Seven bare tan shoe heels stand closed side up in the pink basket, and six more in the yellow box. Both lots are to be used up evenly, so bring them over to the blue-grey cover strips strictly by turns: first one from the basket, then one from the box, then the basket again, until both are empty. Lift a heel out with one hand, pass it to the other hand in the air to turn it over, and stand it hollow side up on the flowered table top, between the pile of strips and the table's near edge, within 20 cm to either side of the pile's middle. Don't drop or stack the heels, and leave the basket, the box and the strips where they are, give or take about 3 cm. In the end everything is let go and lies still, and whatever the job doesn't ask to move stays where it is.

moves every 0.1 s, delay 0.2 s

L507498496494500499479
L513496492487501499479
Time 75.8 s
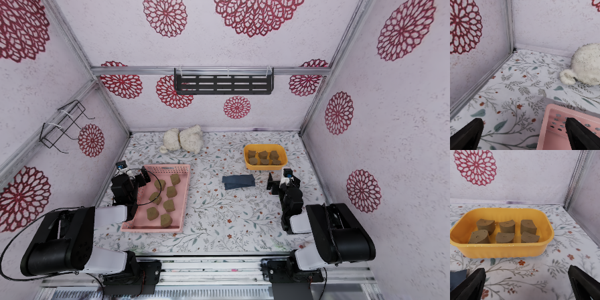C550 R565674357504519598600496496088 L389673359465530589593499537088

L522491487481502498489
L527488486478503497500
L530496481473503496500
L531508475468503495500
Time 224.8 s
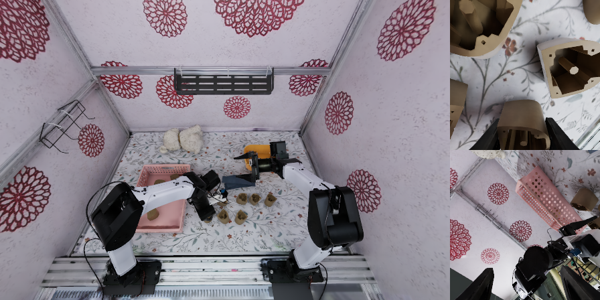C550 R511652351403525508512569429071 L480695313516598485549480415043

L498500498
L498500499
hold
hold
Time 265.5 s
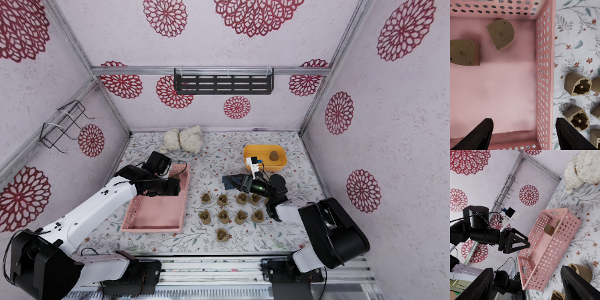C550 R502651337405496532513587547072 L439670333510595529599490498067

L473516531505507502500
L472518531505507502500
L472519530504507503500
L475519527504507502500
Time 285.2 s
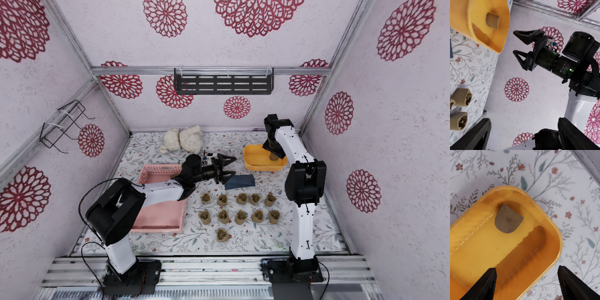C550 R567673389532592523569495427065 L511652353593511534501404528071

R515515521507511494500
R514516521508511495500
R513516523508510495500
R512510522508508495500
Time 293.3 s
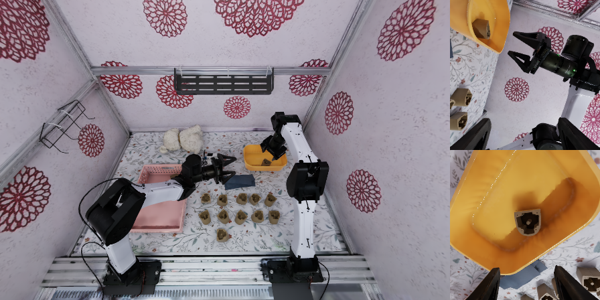C550 R555673383492599512570514430057 L511652353593511534501404528071

R509527513497484490500
R507524510496488493500
R505521506496492495500
R503521501495495497500
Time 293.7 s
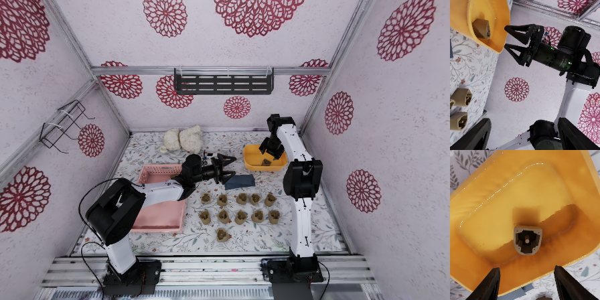C550 R557678387500599511583506444057 L511652353593511534501404528071

R501520499495497499500
R500521499495499500500
R500522500495499500500
R499520500495499500500
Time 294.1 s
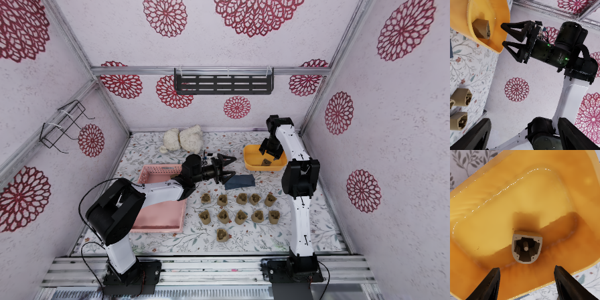C550 R558681387502600509585504447057 L511652353593511534501404528071

R499518500496500500500
R500514500497500500500
R499512500
R499512500
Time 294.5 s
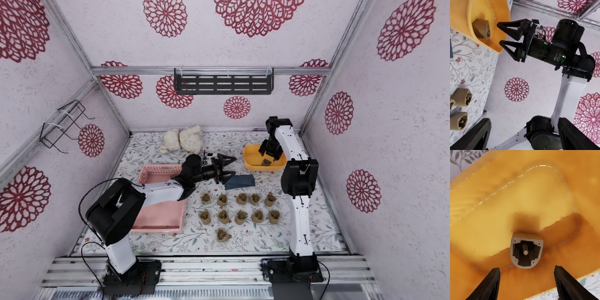C550 R558683387502600508585503447057 L511652353593511534501404528071

R499512500
R500512500
R499509500
R499504501
R499500501
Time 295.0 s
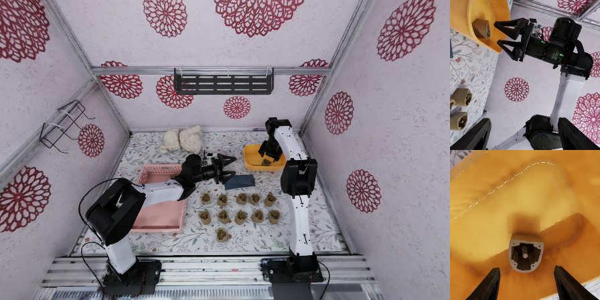C550 R558686386502600505585501447057 L511652353593511534501404528071

hold
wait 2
R500504507503500500500
R500510512505500500500
R500515509505500500500
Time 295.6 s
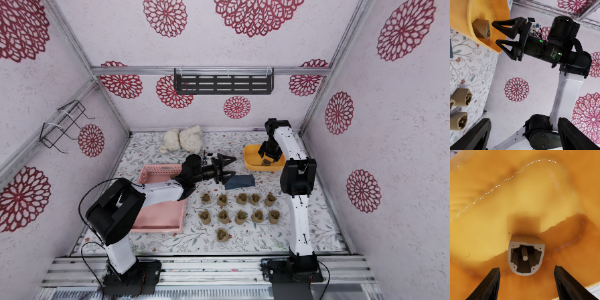C550 R558686387502600505585501447057 L511652353593511534501404528071

R500519503
R500515500
R500505503504500500500
R500498505505500500500
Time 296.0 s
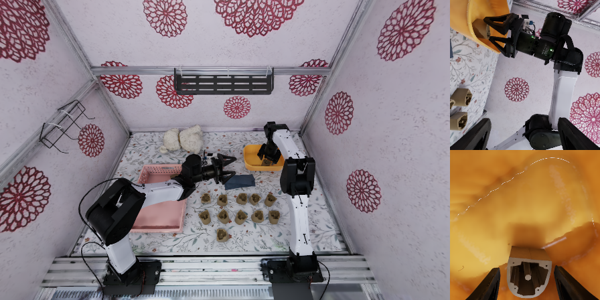C550 R558694387502600505585501447057 L511652353593511534501404528071

R500495504504500500500
R500493502503500500500
R500494500
R500497499
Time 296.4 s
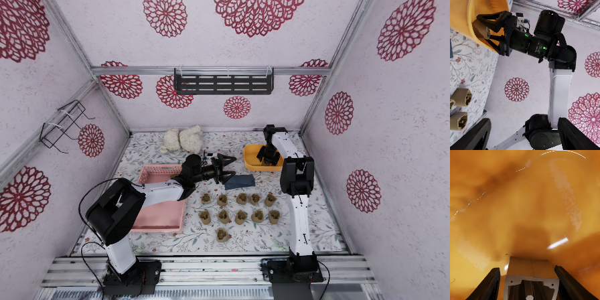C550 R557697388502600506585502447057 L511652353593511534501404528071

R500499498501500500500
R500496499501500500472
R500493499501500500472
R500493499501500500485
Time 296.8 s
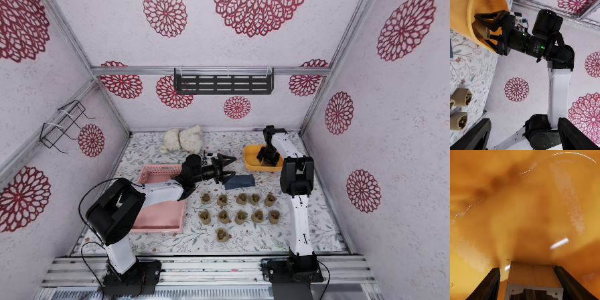C550 R557698388502600506585502447045 L511652353593511534501404528071

R500493499501500500486
R500493499501500500486
R501493499
R501494499
R501494499
R501494499
R500494500
R500494500
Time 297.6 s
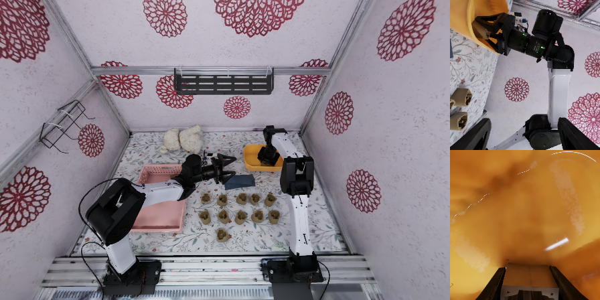C550 R557698387502600506585501447045 L511652353593511534501404528071

R500496501
R500498500
hold
hold
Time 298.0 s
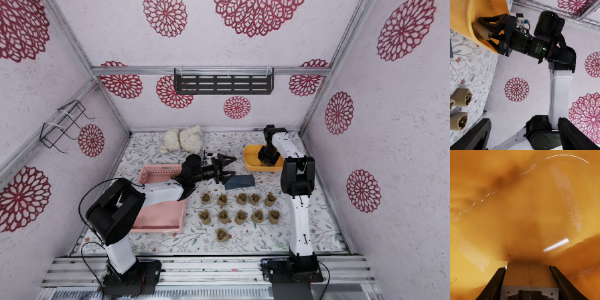C550 R557696387502600507585502447045 L511652353593511534501404528071

hold
R500486502503500500490 L493493495504501500500
R500470505506500500490 L487485490507503500500
R500470505506500500490 L487485490507503500500
R502465503506501501490 L480481484515504500500
R504463501505501502490 L474485479521504501500
R498460496502502507490 L469495472525505502500
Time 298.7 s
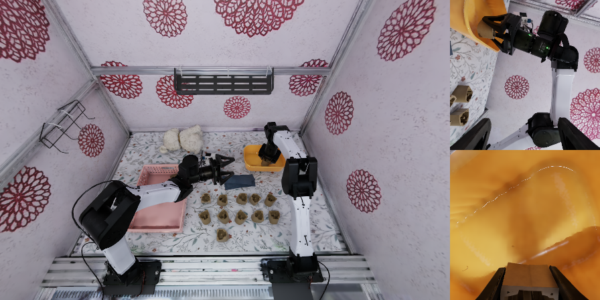C550 R557689388501599512585505448045 L508649350594509533502403522071

R490455492500503512490 L469497472528505502500
R491466492499503511490 L479496480523504501500
R486469487497505516490 L483498483523504501500
R482471483496506521490 L484498483525505501500
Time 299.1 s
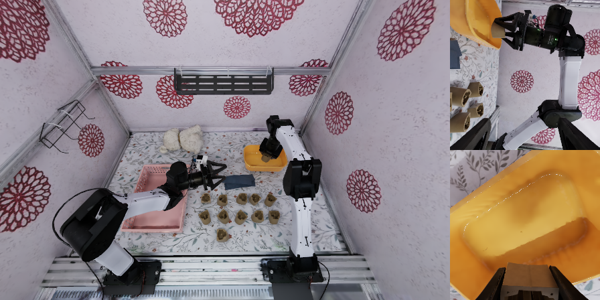C550 R555677388496599516585512448045 L498651341595507531507400504071

R476474478494508525490 L488501486523504502500
R472474474493509527490 L495501490520504502500
R466476473493508527490 L500496495516503501500
R460479474492507527490 L501496497511502500500
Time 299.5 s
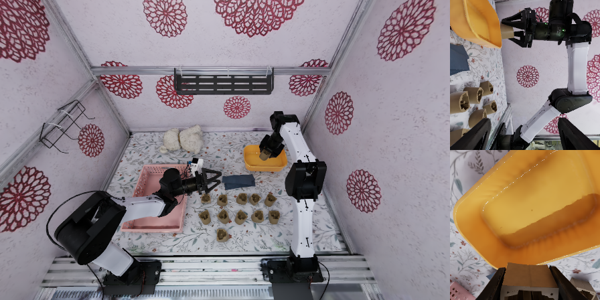C550 R550669382478597512578525443045 L495653338596505529509401486071

R469486483494506521490 L501499497506502500500
R469487483493506521490 L500501498503502500500
R468486480492506523490 L500503498
R463484476490507525490 L500503498
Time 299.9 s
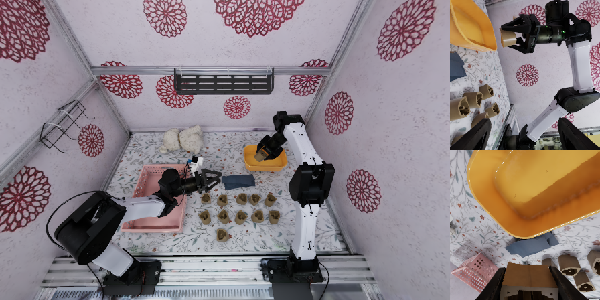C550 R542664375460591508568535436045 L495651337596503528509403479071

R460481476491507526490 L500504499
R458480476490506527490 L500505500
R458481476489506527490 L500505500
R458483477488506527490 L499503500
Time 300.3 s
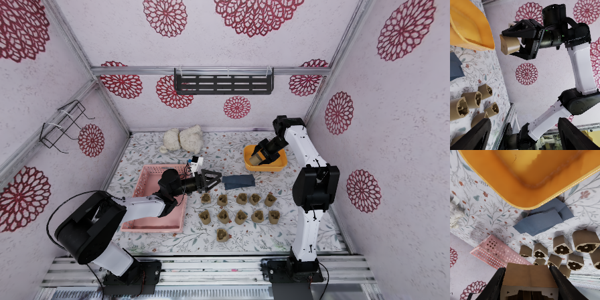C550 R533660365443582501556540428045 L495651337596502527509403477071

R459484476488505527490
R459484476487505527490
R460484476486504526490
R463485478486504524490
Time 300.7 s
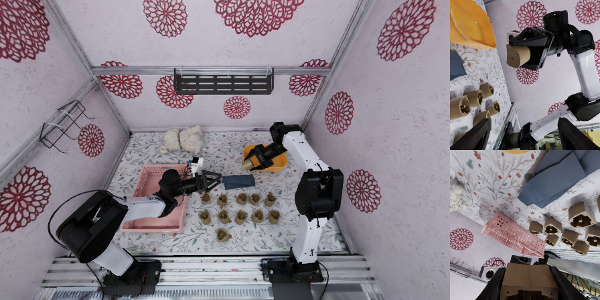C550 R523657356427568495544540420045 L495652336596503527509403477071

R467487481487503522490
R472488484488503519490
R481489492492502515490
R484489494492502514490
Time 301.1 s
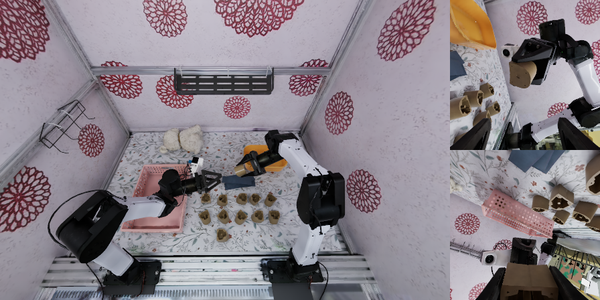C550 R514656347417554489535535413045 L495652337596503527509403477071

R486490495492502513490
R486492492491501513490
R486492492491500512490
R488492494492500512490
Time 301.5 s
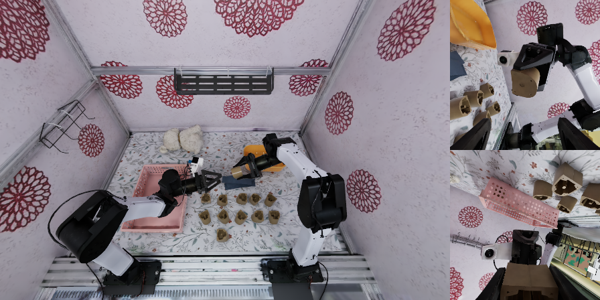C550 R510655344412546487530532410045 L495652337596503527509403477071

R489493494492500511490
R490495494492501510490
R490495494492501509490
R492494496494500508490
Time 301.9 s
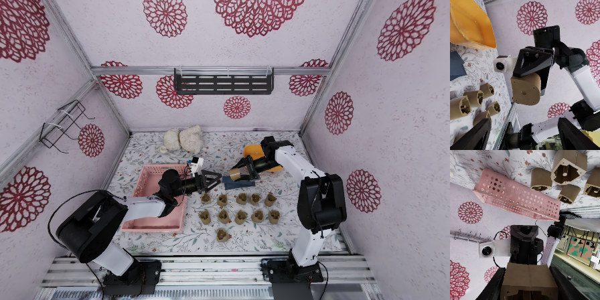C550 R508655342410540484528527408045 L495652337596503527509403477071

R493493499496500507490
R495493500497500506490
R496494500497500506490
R496495500497500506490
